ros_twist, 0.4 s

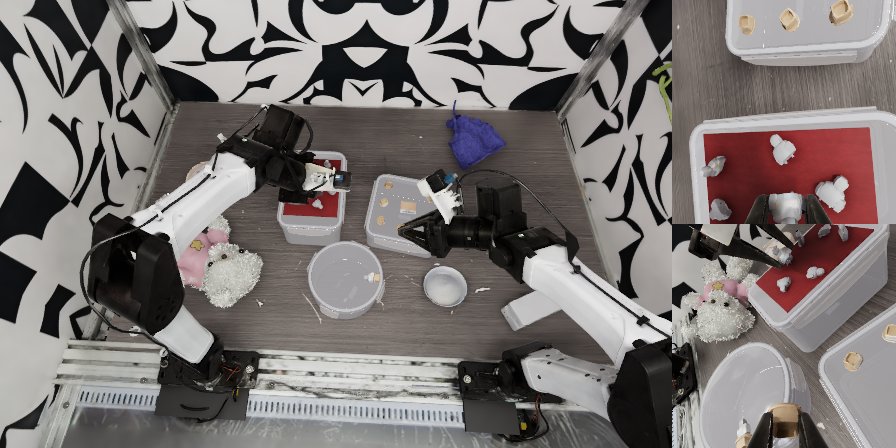R 253 -85 171, 26 85 -47, 72 -49 -49, 13. L 356 98 157, 32 -44 -84, -91 10 -40, 20. Camera -99 29 843, 47 3 -88, 5 -100 -1

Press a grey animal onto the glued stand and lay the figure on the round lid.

right_twist: {linear: {x: 0.056, y: 0.081, z: 0.071}, angular: {x: 0.35, y: -1.09, z: 0.84}}
right_gripper: {position: 0.000}
left_twist: {linear: {x: -0.094, y: -0.035, z: 0.049}, angular: {x: -1.22, y: 0.01, z: 0.03}}
left_gripper: {position: 0.000}
